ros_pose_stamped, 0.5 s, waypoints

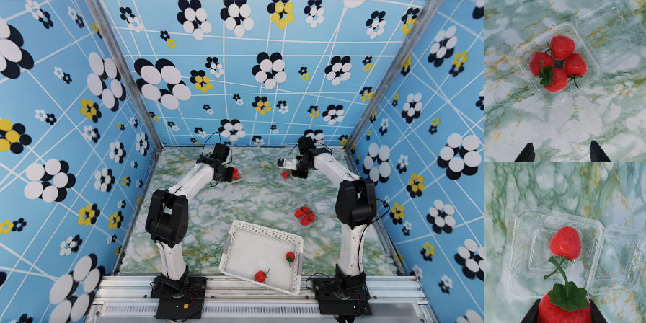R 492 -197 92, 35 11 -93, 92 -22 32, 36. L 435 148 128, 43 -16 -89, -18 -98 9, 46. Camera -108 68 900, 64 0 -77, 1 -100 0
right_pose: {position: {x: 0.4916, y: -0.1972, z: 0.0919}, orientation: {x: 0.760, y: 0.622, z: 0.174, w: 0.067}}
right_gripper: {position: 0.0359}
left_pose: {position: {x: 0.4350, y: 0.1481, z: 0.1279}, orientation: {x: 0.968, y: -0.080, z: 0.227, w: 0.064}}
left_gripper: {position: 0.0459}

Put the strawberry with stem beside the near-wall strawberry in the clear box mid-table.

right_pose: {position: {x: 0.4987, y: -0.2039, z: 0.0904}, orientation: {x: 0.761, y: 0.621, z: 0.167, w: 0.080}}
right_gripper: {position: 0.0291}
left_pose: {position: {x: 0.4350, y: 0.1481, z: 0.1279}, orientation: {x: 0.969, y: -0.080, z: 0.226, w: 0.064}}
left_gripper: {position: 0.0454}
